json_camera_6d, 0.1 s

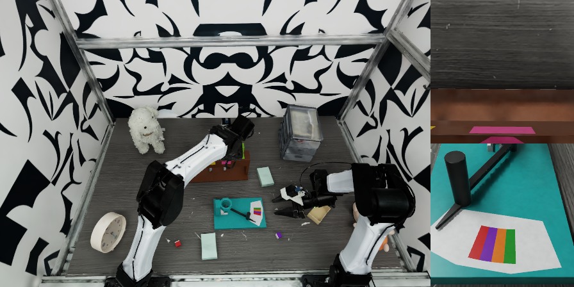R 226 233 903, -91 28 31, -3 -78 63, 45. L 42 35 935, -3 15 99, 100 -4 3, 52. Camera 889, 0 -63 -78
{"right": {"position": [0.226, 0.233, 0.903], "rotation": [-0.417, -0.561, -0.715, -0.029, -0.778, 0.627], "gripper": 0.045}, "left": {"position": [0.042, 0.035, 0.935], "rotation": [-0.044, -0.987, 0.152, 0.999, -0.039, 0.033], "gripper": 0.052}}

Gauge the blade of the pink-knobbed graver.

{"right": {"position": [0.226, 0.233, 0.903], "rotation": [-0.416, -0.561, -0.715, -0.029, -0.778, 0.628], "gripper": 0.046}, "left": {"position": [0.042, 0.035, 0.934], "rotation": [-0.042, -0.987, 0.155, 0.999, -0.037, 0.037], "gripper": 0.044}}
